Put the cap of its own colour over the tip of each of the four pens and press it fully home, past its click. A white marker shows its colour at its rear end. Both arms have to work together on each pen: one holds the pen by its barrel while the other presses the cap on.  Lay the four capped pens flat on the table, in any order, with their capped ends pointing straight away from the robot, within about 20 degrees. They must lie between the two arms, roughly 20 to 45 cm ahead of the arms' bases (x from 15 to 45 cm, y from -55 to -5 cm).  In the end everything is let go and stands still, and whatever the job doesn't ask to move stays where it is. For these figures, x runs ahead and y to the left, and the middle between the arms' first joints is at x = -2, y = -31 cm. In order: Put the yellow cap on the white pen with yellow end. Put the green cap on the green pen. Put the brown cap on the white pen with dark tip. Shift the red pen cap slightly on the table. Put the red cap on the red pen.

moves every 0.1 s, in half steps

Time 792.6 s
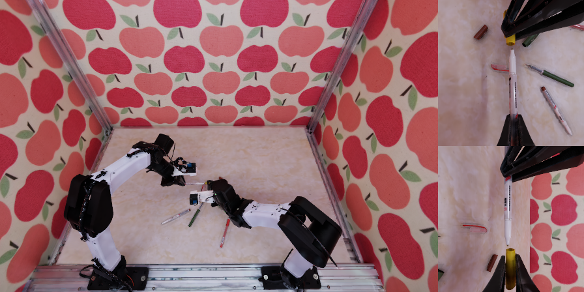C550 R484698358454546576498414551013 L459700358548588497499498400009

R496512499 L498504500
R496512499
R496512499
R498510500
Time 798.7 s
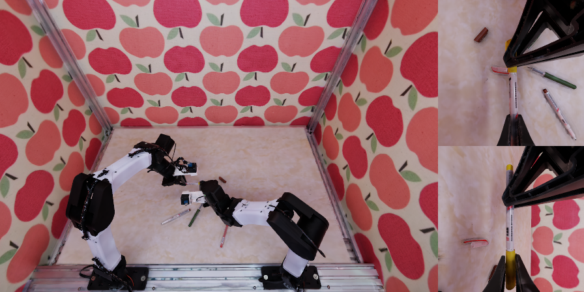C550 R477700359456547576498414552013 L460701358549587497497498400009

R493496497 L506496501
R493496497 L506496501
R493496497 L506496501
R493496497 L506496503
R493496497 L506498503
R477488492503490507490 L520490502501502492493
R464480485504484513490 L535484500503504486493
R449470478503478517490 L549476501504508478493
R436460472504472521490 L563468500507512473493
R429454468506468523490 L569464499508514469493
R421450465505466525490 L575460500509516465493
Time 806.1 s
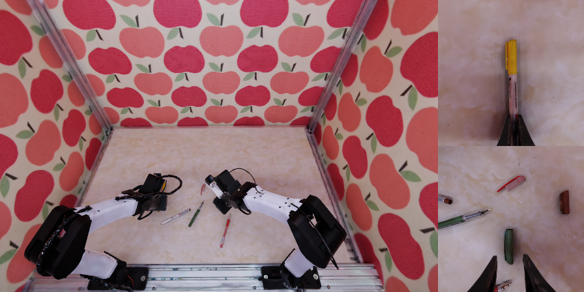C550 R496712344469589533569497572033 L431722348502590543600500497009

R495520495492500500500 L501504516506494501493
R497516495494500501500 L499504514506496501493
R498510498 L499504514506496501493
L500502512506496501493
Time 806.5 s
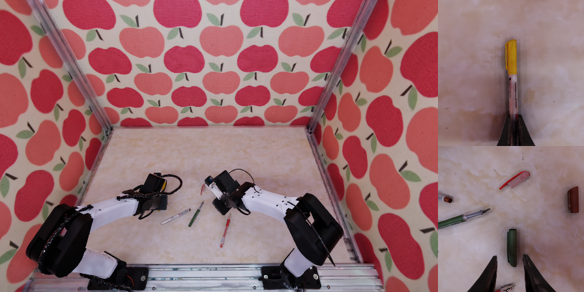C550 R496714343468590530569500572033 L431723350501590544600500498009

L499500508
L499500504
hold
hold
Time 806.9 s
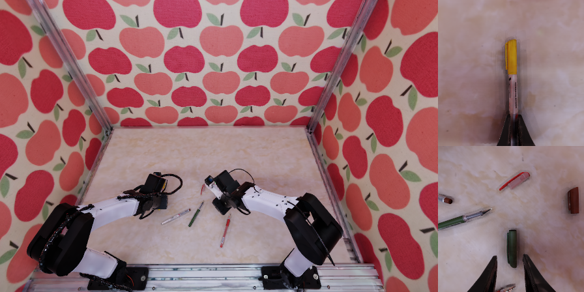C550 R496714344468590530569500572033 L431723351500589546600500499009

hold
hold
R502508500 L500500498498502500517
R502516502 L500500498498502500517
R504532503 L500500498498502500514
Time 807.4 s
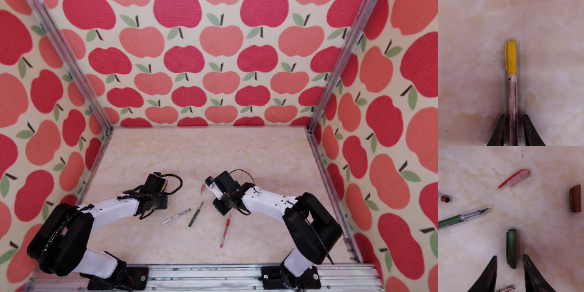C550 R496716343468590530569500572033 L431723351500589546600500499024

R501544504
R499540504 L500476498
R495532507 L500452498
R492512509 L502426500
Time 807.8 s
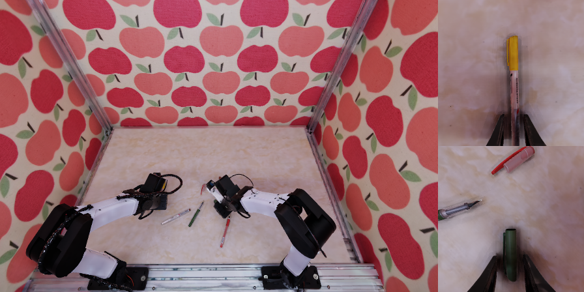C550 R497722343469590530570500572033 L430721350499590544600501499024

R495504507 L505406507
R498504500 L541410479502512498500
R500504498 L575426449496524501500
R500504498 L613456420493540503500
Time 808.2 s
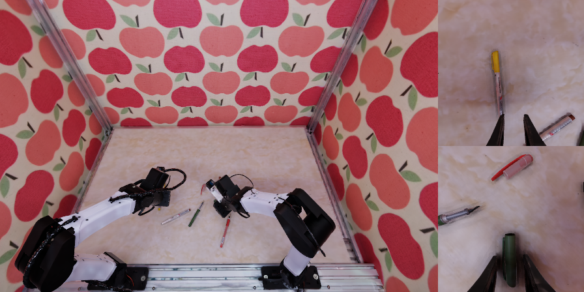C550 R496722344468590531570500572033 L440709347506589546599500488024

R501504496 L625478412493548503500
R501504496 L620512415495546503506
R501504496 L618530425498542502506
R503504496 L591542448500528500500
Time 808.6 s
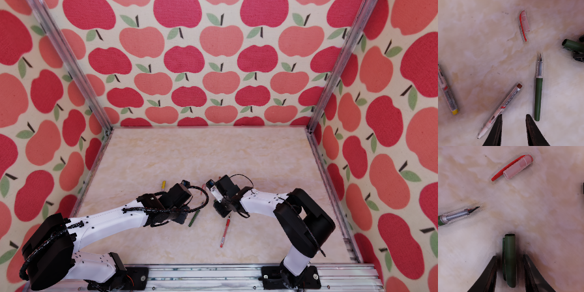C550 R496722344468589531570500572033 L461711332516591539592501460030

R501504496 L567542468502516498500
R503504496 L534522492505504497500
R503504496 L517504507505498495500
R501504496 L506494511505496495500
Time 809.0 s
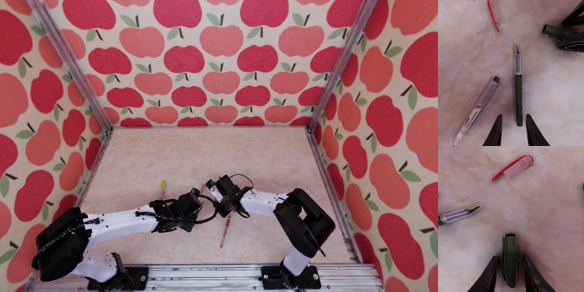C550 R496722344468589531569500572033 L466716328518591537589501454030

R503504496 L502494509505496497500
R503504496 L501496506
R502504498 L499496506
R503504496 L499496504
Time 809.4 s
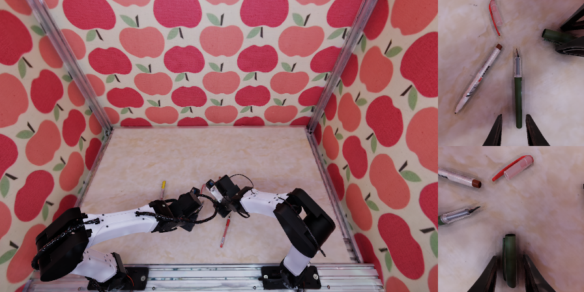C550 R496722344468589531569500572033 L467716329519590539590501455030

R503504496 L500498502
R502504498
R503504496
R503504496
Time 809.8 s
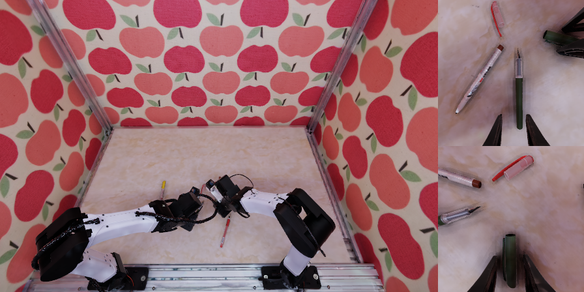C550 R496722344468589531569500572033 L467716330518590539590501456030

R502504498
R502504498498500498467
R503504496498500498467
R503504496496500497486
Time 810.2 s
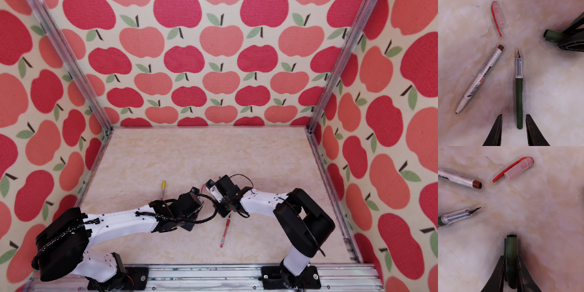C550 R496722344467589531569500572016 L467716329518590539590501456030

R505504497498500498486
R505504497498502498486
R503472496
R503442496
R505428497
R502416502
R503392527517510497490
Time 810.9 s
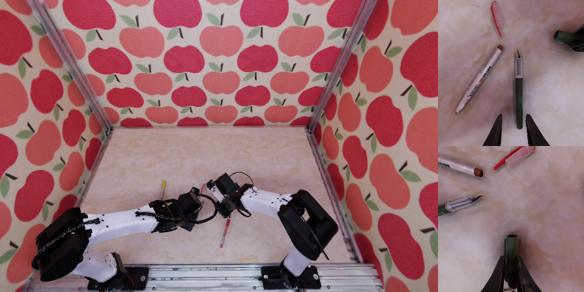C550 R498719342472593526569501572016 L467716329518590539590501456030

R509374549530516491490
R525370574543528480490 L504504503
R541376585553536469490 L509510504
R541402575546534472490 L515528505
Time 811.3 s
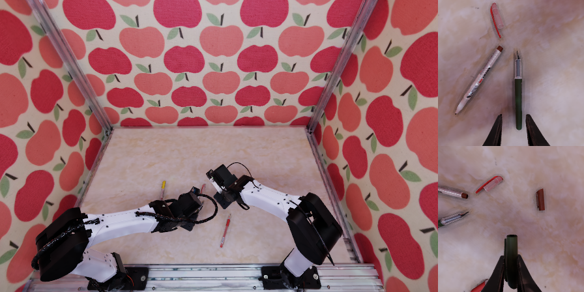C550 R501707350486590540574483565016 L467715330519590540590500456030

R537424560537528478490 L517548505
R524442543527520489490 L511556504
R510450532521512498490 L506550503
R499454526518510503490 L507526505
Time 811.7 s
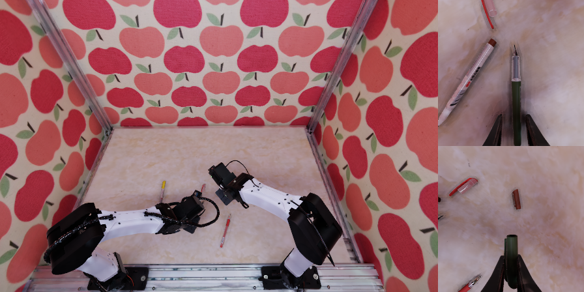C550 R506704353497588547576471558016 L468722329518590539590501456030

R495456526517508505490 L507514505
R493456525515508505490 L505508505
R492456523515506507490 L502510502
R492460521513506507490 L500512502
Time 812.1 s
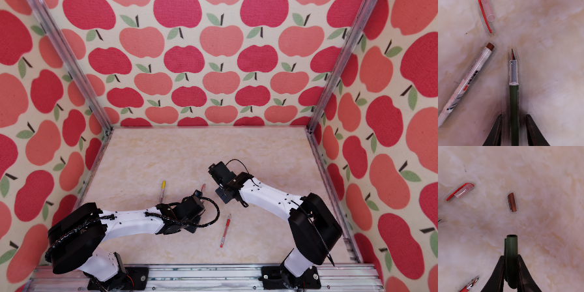C550 R506702355498586550577469556016 L469722330520590540590500456030

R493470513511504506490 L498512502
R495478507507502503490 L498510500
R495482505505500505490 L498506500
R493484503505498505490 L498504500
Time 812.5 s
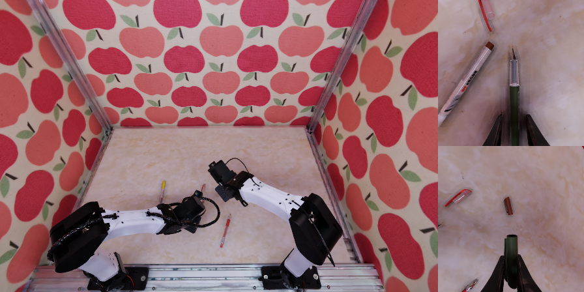C550 R506700356498585553578469554016 L469723330519590540590500456030

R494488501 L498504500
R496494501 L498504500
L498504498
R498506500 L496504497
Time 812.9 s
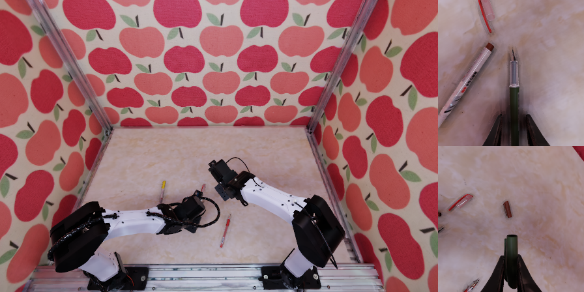C550 R505698357496584554579469553016 L470723331519590540590500456030

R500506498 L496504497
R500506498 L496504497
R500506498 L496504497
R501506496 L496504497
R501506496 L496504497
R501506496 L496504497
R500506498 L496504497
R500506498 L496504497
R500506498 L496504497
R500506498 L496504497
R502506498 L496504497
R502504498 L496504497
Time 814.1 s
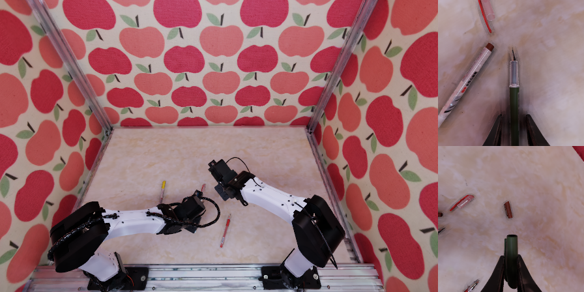C550 R505698357496584554578469554016 L470723331519590540590500456030

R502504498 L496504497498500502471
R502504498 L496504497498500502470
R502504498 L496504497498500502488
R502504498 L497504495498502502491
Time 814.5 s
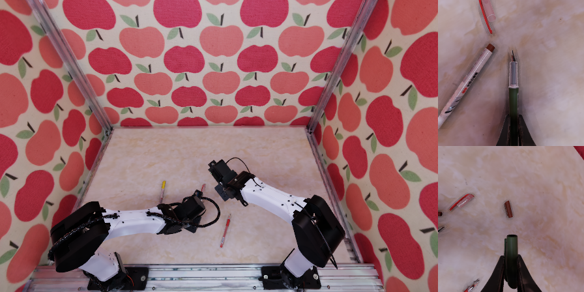C550 R505699356496584554578469554016 L469723331519589541590501456010

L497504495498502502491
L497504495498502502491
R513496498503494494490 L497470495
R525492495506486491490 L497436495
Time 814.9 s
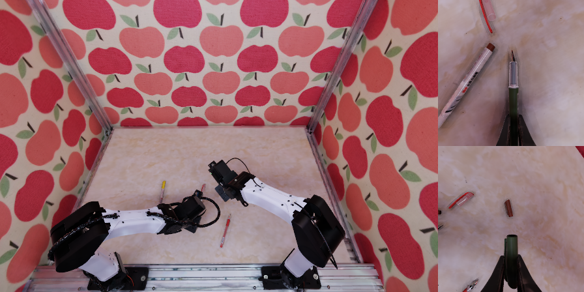C550 R506700356496584553577468555016 L469723330518590539590502456010

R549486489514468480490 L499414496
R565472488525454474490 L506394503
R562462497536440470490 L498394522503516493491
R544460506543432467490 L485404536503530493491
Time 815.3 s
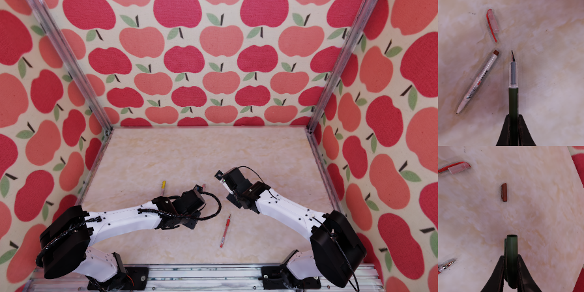C550 R516699351494580560559454567016 L468712331518591537589501454010

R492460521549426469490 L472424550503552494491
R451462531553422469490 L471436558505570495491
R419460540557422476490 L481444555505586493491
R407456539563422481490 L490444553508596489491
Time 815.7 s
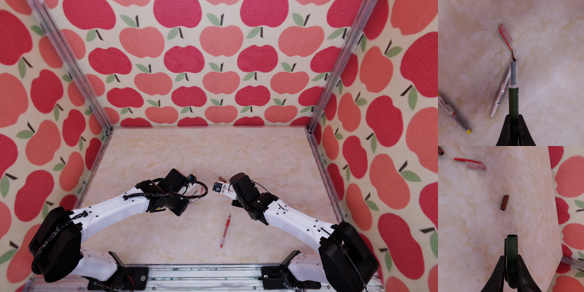C550 R513698354482568571524433570016 L460706340525593528575499434010

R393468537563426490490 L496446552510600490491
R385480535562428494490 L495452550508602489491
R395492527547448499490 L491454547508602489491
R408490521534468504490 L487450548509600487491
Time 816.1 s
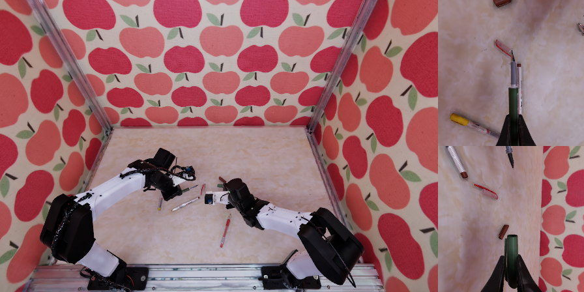C550 R500702356463556574498420559016 L455702350536592513542496409010

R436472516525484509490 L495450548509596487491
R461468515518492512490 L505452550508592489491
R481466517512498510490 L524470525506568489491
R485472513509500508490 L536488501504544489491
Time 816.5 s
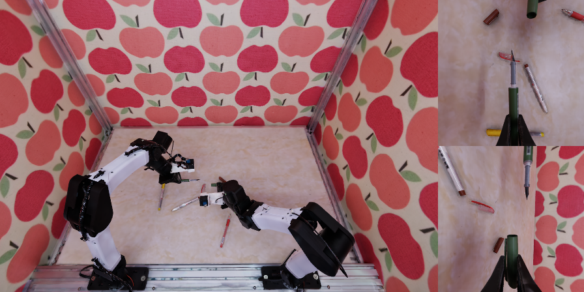C550 R495701357457550575496416554016 L455700360540591500508497400010

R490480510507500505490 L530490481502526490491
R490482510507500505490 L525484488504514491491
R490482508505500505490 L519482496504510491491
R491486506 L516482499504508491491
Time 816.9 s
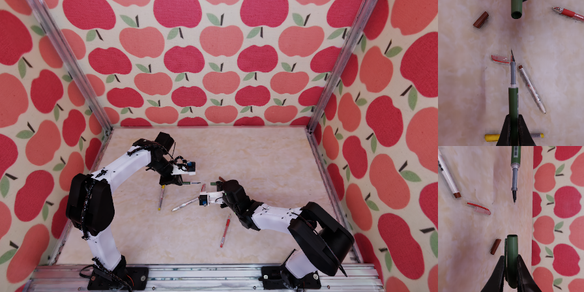C550 R494699358457548576497415552016 L456700358541591497502496400010

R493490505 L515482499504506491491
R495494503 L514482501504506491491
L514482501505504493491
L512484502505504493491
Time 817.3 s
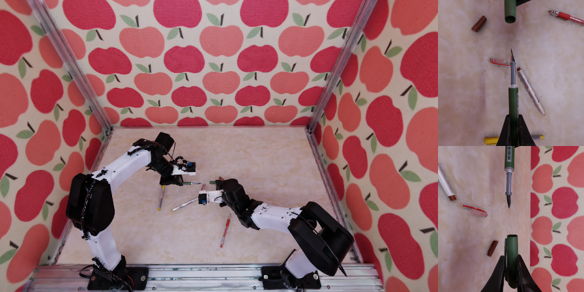C550 R493698358456547577498414551016 L457700357543590496500495400010

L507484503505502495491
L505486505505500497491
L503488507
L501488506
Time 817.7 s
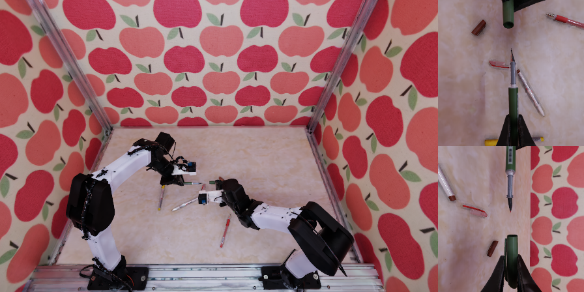C550 R493698358456547577498414551016 L458699357544590495499495400010

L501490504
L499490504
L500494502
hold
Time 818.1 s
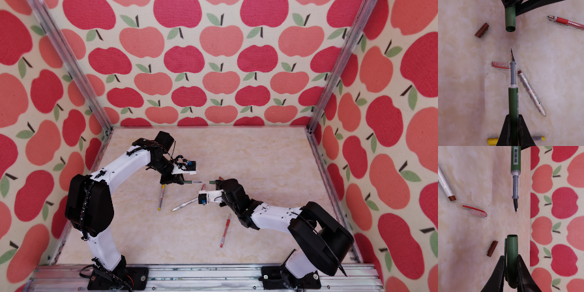C550 R493698359456547577498414551016 L458698358545589497499497400010

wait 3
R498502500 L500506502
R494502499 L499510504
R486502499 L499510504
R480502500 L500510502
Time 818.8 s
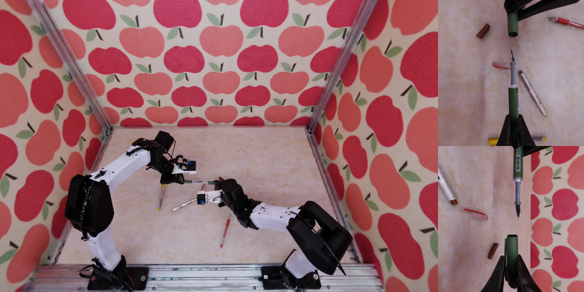C550 R491698358455547576498414552016 L458698358545589498499498400010

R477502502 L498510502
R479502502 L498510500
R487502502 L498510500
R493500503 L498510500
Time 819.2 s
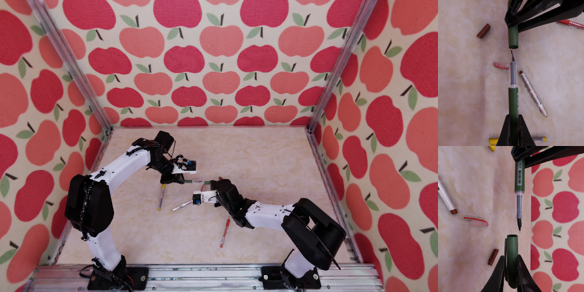C550 R488699358456547576498415552016 L458698358545589498499498400010

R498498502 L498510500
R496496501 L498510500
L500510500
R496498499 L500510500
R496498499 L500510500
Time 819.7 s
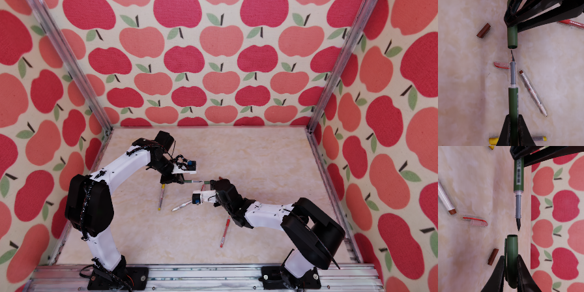C550 R488699359457547577498415552016 L458698359544590498499498400010

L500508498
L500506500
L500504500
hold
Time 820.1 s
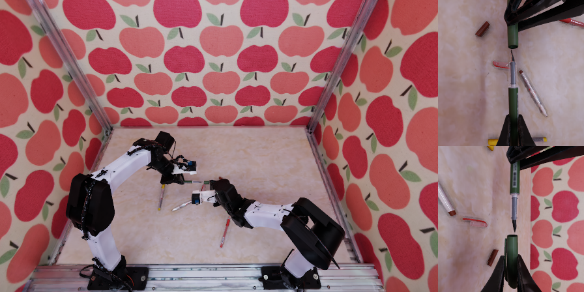C550 R487698359456547577498414552016 L458699359544590497499497400010

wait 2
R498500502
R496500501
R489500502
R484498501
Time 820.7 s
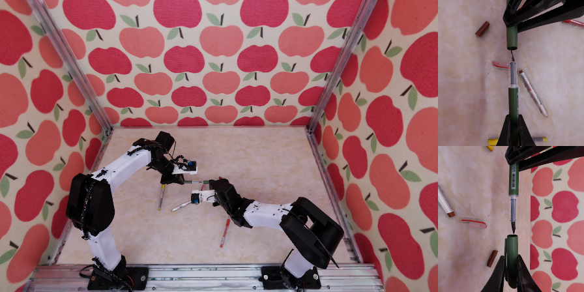C550 R486698359456547577498414551016 L458699359544590497499497400010

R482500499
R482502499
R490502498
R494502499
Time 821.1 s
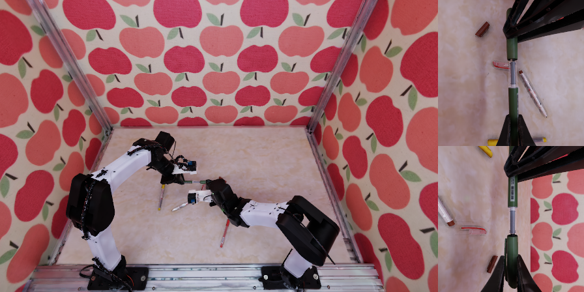C550 R483698359456547577499414552016 L458699358544590497499497400010

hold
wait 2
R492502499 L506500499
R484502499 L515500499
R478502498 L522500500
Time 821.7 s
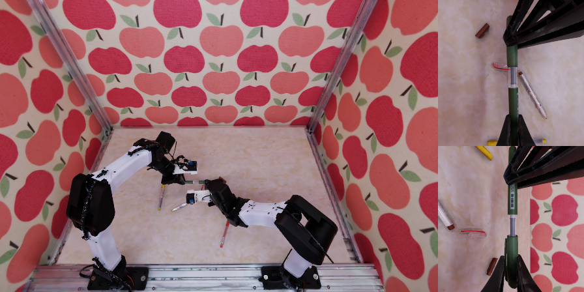C550 R481698359456546577499414551016 L459699358545589497500497400010

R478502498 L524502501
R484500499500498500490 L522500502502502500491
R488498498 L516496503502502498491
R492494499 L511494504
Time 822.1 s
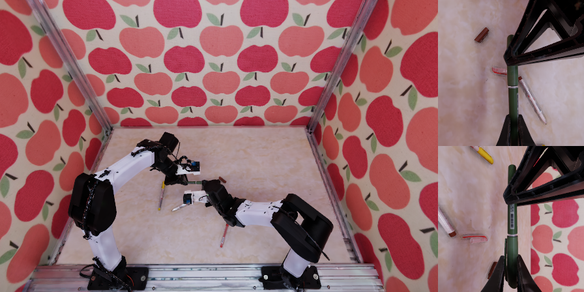C550 R479699359456547577499414552016 L462700358545589497500497400010

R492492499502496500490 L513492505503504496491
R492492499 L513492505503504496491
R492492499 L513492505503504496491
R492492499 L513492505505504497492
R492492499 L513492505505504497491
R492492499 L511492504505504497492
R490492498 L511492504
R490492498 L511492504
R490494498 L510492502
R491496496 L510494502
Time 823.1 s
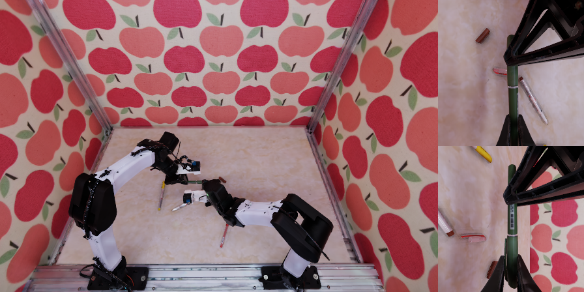C550 R479698359457546577499414551016 L462699358545589498499497400010

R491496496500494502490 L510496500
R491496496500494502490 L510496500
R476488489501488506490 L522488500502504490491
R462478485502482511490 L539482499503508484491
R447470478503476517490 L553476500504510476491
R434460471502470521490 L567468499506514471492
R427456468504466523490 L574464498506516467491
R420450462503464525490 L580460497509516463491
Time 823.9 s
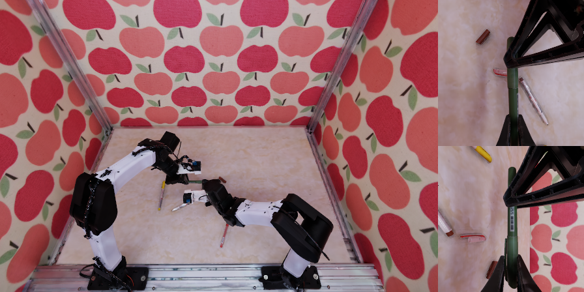C550 R479698359457546577499414551016 L463699359545589497499498400010

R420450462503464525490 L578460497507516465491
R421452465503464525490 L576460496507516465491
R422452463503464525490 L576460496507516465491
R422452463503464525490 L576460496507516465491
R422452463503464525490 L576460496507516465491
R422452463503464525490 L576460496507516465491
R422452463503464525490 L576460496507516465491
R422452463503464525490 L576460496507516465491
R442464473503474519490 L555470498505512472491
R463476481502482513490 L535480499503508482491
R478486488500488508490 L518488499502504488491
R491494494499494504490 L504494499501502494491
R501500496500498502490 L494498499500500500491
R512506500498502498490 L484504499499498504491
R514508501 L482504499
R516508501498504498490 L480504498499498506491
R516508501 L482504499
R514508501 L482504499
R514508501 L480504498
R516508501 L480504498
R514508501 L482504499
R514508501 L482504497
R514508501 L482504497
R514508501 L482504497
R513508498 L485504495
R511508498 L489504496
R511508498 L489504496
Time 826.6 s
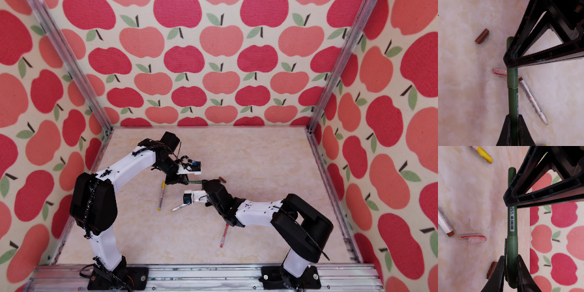C550 R479698359456546577499414551016 L463699358544590497499497400010

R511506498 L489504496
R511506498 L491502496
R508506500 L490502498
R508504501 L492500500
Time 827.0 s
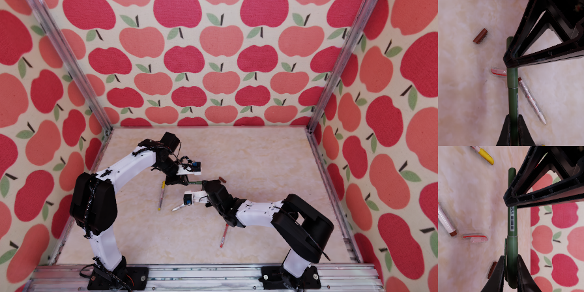C550 R479698358455547576498414551016 L463699358544590496499496400010

R508504501 L492500500
R508504501 L492500500
R508504501499502496517 L492500500
R508506501499502496517 L492500500
R507506503499502496514 L493500503
R499492506 L508494500499498494492
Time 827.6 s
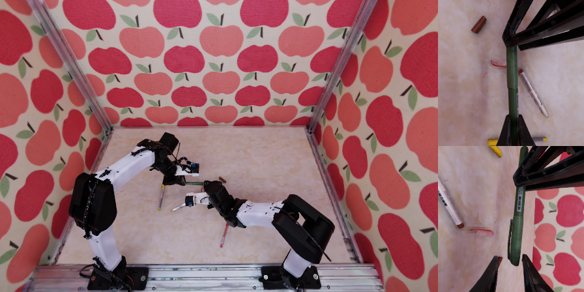C550 R482701357458551576495416554031 L459701358539592498499498400010

R490484508505500507500 L516490499498498491491
R489482506505500507500 L517490497498498489491
R496478497505500507500 L502490498498498491491
R505472487505500507500 L488490500498498491492
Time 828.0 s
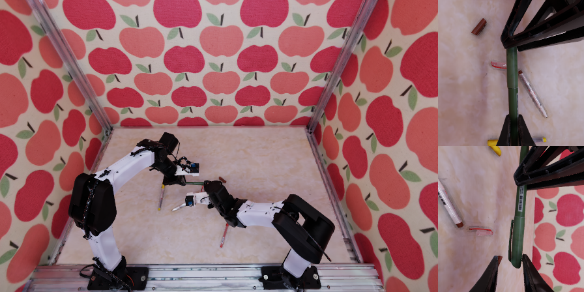C550 R482701358459550576495415553031 L459700358540591497499498400010

R518468471493494507500 L471500503499474494492
R528472459481488504500 L459510502499448496491
R524496458457478500500 L467520502499422496491
R518524459438470496500 L478518518505402497491
